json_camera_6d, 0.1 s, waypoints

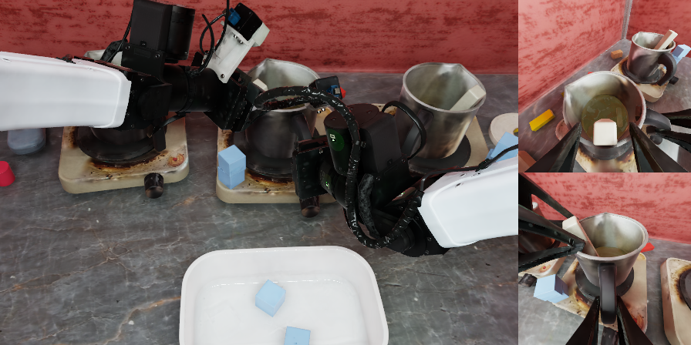R 69 -37 677, -30 -37 88, 95 -23 23, 17. L -4 -117 686, 69 -9 72, 61 60 -52, 55. Camera 599, 2 -67 -74
{"right": {"position": [0.069, -0.037, 0.677], "rotation": [-0.116, -0.902, -0.416, 0.945, -0.229, 0.232], "gripper": 0.017}, "left": {"position": [-0.004, -0.117, 0.686], "rotation": [0.379, -0.798, -0.469, 0.614, 0.596, -0.518], "gripper": 0.055}}

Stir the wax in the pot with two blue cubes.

{"right": {"position": [0.069, -0.037, 0.677], "rotation": [-0.108, -0.900, -0.422, 0.946, -0.224, 0.234], "gripper": 0.000}, "left": {"position": [-0.003, -0.123, 0.680], "rotation": [0.374, -0.793, -0.480, 0.607, 0.601, -0.520], "gripper": 0.056}}
